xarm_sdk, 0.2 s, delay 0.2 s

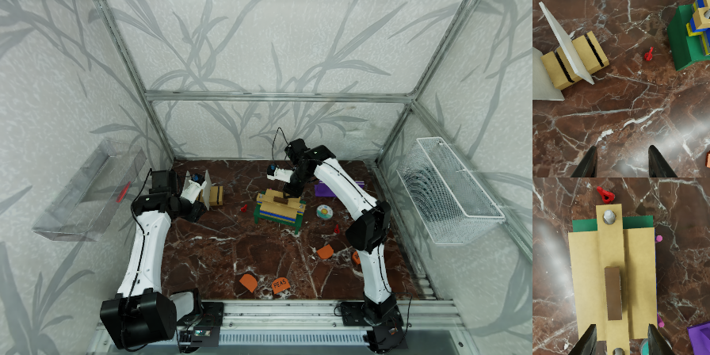R 386 -26 194, 12 31 -94, 94 -34 1, 41. L 292 299 222, 49 -22 -84, -42 -91 -1, 41. Camera -115 62 886, 64 -1 -77, 0 -100 1
right.set_servo_cartesian([386.0, -26.5, 194.4, 179.2, -19.3, 70.5])
right.set_gripper_position(367)
left.set_servo_cartesian([292.2, 299.0, 222.1, -179.4, -32.7, -25.4])
left.set_gripper_position(371)

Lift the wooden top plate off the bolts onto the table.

right.set_servo_cartesian([384.4, -8.7, 196.3, 179.8, -20.7, 73.8])
right.set_gripper_position(374)
left.set_servo_cartesian([288.5, 293.7, 232.5, -179.7, -35.0, -26.3])
left.set_gripper_position(378)
